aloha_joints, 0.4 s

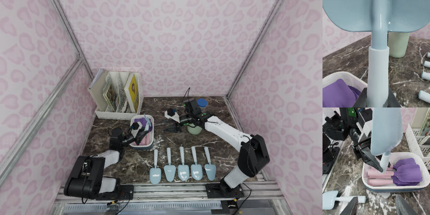R joints 30 94 74 -24 -52 -35, 292 24 233, -3 90 -42, 100 2 -5, 47. L joints -8 78 18 48 48 10, 308 140 158, 55 -82 -14, -83 -56 -1, 24. Camera -119 60 894, 64 -2 -77, -2 -100 1
[-0.133, 1.357, 0.321, 0.836, 0.841, 0.181, 0.27, 0.527, 1.639, 1.294, -0.420, -0.916, -0.609, 0.53]

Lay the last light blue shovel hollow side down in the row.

[-0.284, 1.496, 0.246, 1.363, 0.836, -0.023, 0.01, 0.513, 1.695, 1.323, -0.373, -1.128, -0.764, 0.53]
